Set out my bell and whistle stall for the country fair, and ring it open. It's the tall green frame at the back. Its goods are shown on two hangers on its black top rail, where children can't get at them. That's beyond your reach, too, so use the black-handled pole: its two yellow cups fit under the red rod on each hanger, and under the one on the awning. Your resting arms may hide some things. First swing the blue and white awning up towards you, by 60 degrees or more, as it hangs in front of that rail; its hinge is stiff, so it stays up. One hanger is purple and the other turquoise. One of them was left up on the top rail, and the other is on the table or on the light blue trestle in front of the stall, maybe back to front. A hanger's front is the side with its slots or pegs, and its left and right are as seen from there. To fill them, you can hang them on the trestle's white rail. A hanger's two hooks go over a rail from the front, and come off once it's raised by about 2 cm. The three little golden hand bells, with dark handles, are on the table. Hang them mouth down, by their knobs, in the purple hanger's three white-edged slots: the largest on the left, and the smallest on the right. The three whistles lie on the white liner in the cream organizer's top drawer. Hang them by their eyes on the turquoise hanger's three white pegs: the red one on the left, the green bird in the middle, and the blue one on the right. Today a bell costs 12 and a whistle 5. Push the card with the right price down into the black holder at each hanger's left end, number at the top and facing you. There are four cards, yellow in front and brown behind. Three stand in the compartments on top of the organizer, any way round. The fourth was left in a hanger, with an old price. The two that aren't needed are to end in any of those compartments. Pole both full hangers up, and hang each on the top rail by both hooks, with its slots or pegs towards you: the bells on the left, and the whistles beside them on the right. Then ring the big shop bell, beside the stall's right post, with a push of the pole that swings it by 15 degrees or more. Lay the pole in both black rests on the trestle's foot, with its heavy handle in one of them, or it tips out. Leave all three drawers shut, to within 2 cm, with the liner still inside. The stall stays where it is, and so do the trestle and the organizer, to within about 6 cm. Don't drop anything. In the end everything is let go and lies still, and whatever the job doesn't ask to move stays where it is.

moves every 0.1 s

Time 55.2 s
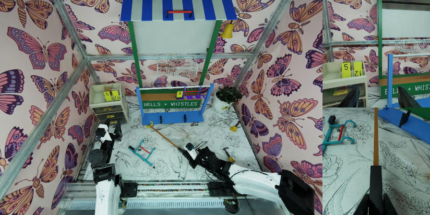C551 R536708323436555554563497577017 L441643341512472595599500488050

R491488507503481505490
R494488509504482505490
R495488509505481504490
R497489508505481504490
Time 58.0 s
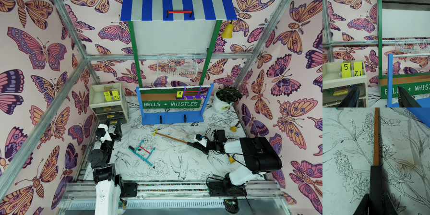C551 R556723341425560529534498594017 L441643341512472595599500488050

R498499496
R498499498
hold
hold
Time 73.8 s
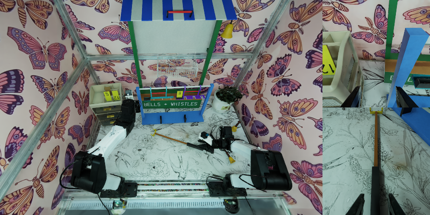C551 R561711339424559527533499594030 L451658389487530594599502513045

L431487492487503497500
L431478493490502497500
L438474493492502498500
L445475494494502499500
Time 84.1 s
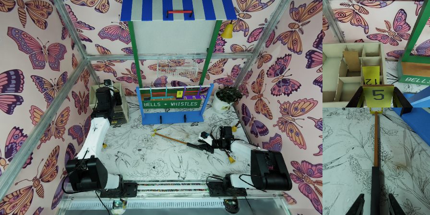C551 R561711339424559527533499594030 L434647390489537592599500511035

L565474493529496500500
L563469493530495498500
L561469493529495497500
L558473493527496496500
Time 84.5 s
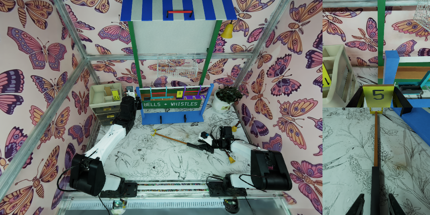C551 R561711339424559527533499594030 L462649389496520598600501504035

L547481497522496496500
L538489499517497496500
L517488507514495496500
L503484514512495496500
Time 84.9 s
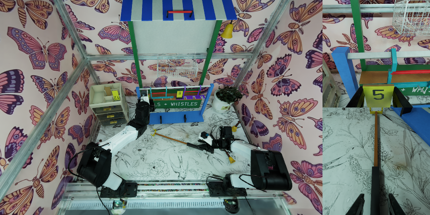C551 R561711339424559527533499594030 L478653391498511599600499502035

L492482518510494497500
L489477519509495497500
L487470513510495497500
L487468506510496497500
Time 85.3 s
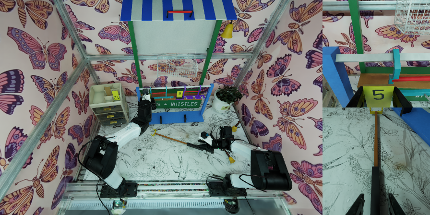C551 R561711339424559527533499594030 L479655396496510599600499504035

L489471500509497497500
L490474499508497497500
L490475499507497498500
L490475499507497498500
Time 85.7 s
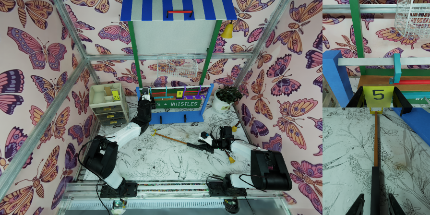C551 R561711339424559527533499594030 L478653397496508600600499504035

L491477499506497498500
L493480498505498498500
L495484497504499498500
L497489497
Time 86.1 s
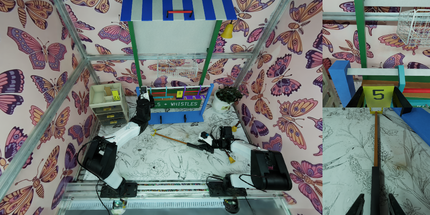C551 R561711339424559527533499594030 L476649397494504600600497506035

L498494498
hold
L500503500
L501503500
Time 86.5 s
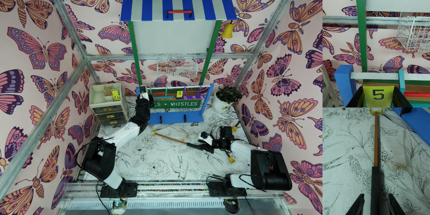C551 R561711339424559527533499594030 L476647396494502600600496506035

L501503500
L501503500
L501503500
L501503500
L501503500
L501503500
L501503500
L501503500
L500503500
L500502500
L500502500
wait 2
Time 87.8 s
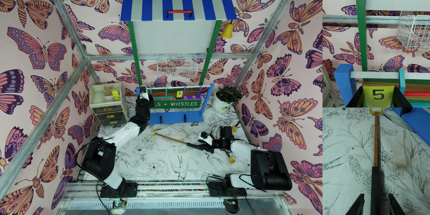C551 R561711339424559527533499594030 L476648396494503600600496506035

hold
L500503502
L500506503
L500506503
L500506503
L500506503
L500506503
L500507503
L501507503
L501506501
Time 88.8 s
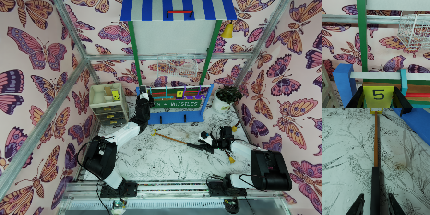C551 R561711339424559527533499594030 L476649397493503600600496507035

L501503500
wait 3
L501503500
L501506500500501499500
L501509500
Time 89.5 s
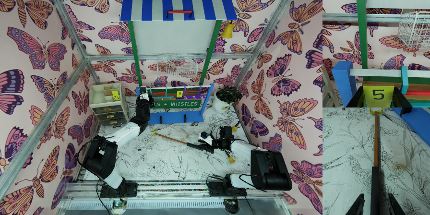C551 R561711339424559527533499594030 L476649397493503600600496507035

L501510501
L501508501499501499500
L501506501
L500506501
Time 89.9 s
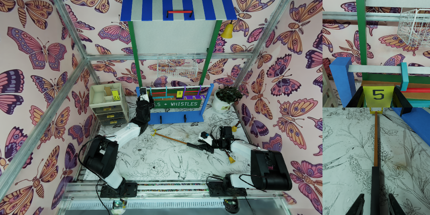C551 R561711339424559527533499594030 L476651397494502600600496506035

L500506501
L500505501
L501504501
L501504501
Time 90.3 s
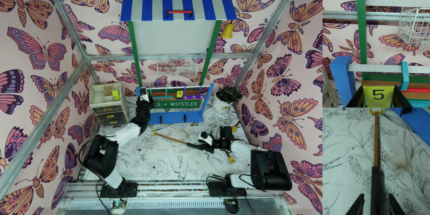C551 R561711339424559527533499594030 L476651397494503600600495506035

L501504501
L501503500
hold
hold
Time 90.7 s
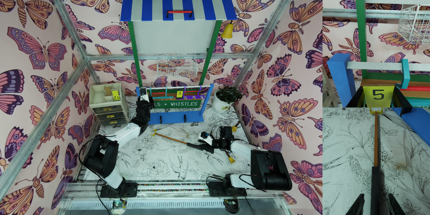C551 R561711339424559527533499594030 L476652397494504600600496506035

hold
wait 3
L500502502499500500500
L499505503496500500500
L499505503497500500500
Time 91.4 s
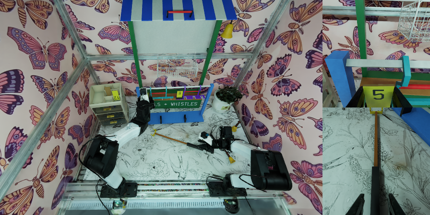C551 R561711339424559527533499594030 L476654397495506600600496506035

L499502503
L499501502498500500507
L499501502498500500507
L499501502499500500505
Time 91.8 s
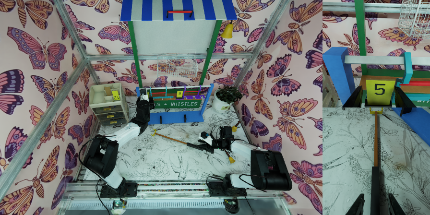C551 R561711339424559527533499594030 L476655398495508600600496505041

L499497502
L500495502
L500494502
L500495493501499499500
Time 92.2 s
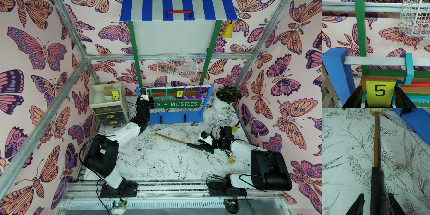C551 R561711339424559527533499594030 L476655398495508600600496505041

L500497483
L500499473499498500500
L499500465498497501500
L511500469497496501500
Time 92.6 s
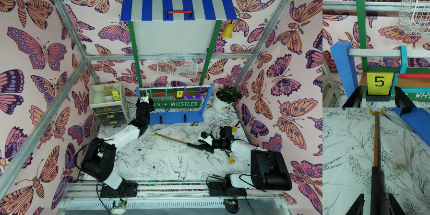C551 R561711339424559527533499594030 L476655394495509599600496506041

L520502478496495501500
L539508487493496502500
L553507493492496502500
L565507496491496503500
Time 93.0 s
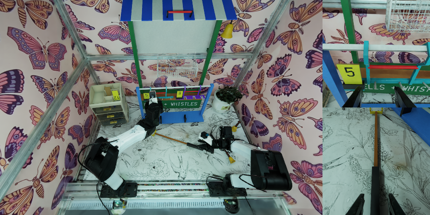C551 R561711339424559527533499594030 L489654389495513599600496505041

L568511496490496504500
L566511495490495504500
L563511495490495504500
L555509496492496504500
